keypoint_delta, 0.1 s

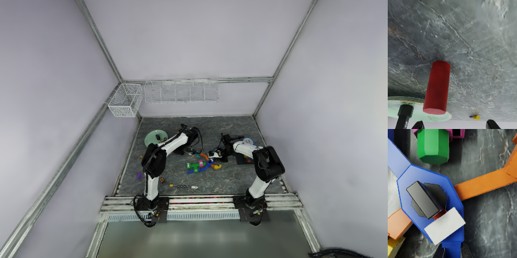R 152 863 385, -53 85 -5, -11 0 99, 13. L -136 797 432, -46 87 15, -19 7 -98, 48. Camera 889, -1 78 62, 100 1 0

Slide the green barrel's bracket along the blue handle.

R501503498498498511501499485 L504504501462472517472478506
